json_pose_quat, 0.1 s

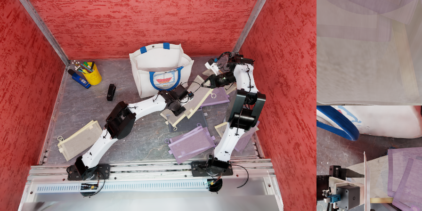R 400 -291 175, 19 70 -69, 43 -69 -58, 2. L 337 -175 21, 21 -38 -90, -86 -50 1, 45. Camera -115 -40 934, 47 -1 -88, -3 -100 -1
{"right": {"position": [0.400, -0.291, 0.175], "rotation": [0.354, -0.904, -0.169, -0.170], "gripper": 0.002}, "left": {"position": [0.337, -0.175, 0.021], "rotation": [0.115, 0.846, -0.486, 0.188], "gripper": 0.045}}

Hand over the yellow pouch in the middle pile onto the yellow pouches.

{"right": {"position": [0.399, -0.291, 0.179], "rotation": [0.339, -0.913, -0.161, -0.161], "gripper": 0.000}, "left": {"position": [0.336, -0.174, 0.016], "rotation": [0.112, 0.846, -0.489, 0.183], "gripper": 0.046}}
